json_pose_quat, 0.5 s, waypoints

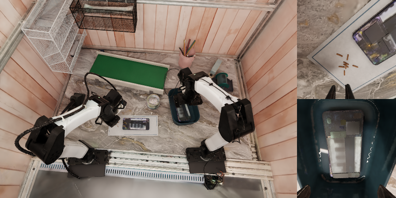R 248 -216 98, -1 -1 -100, 11 -99 1, 92. L 178 187 55, 4 -1 -100, -67 -74 -1, 14. Camera -151 0 942, 46 -2 -89, -3 -100 0
{"right": {"position": [0.248, -0.216, 0.098], "rotation": [0.003, 0.998, 0.055, -0.007], "gripper": 0.092}, "left": {"position": [0.178, 0.187, 0.055], "rotation": [0.000, -0.933, 0.358, -0.020], "gripper": 0.014}}

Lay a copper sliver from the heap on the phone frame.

{"right": {"gripper": 0.093}, "left": {"position": [0.164, 0.195, 0.043], "rotation": [0.003, -0.931, 0.366, 0.000], "gripper": 0.013}}
